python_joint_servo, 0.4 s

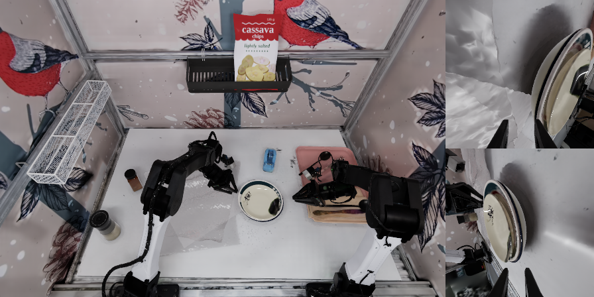R joints -10 108 62 -52 -55 -9, 312 -220 73, 7 82 -56, -4 -56 -83, 20. L joints -23 133 101 -56 43 -4, 365 23 42, -24 -63 -74, -24 -70 67, 29. Camera -120 63 887, 64 0 -77, -1 -100 0
right.servo_j([-0.174, 1.892, 1.090, -0.902, -0.961, -0.165])
right.gripper.move(0.020)
left.servo_j([-0.408, 2.329, 1.770, -0.982, 0.745, -0.068])
left.gripper.move(0.029)

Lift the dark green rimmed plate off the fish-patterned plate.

right.servo_j([-0.175, 1.882, 1.098, -0.903, -0.962, -0.169])
right.gripper.move(0.019)
left.servo_j([-0.409, 2.330, 1.769, -0.977, 0.745, -0.074])
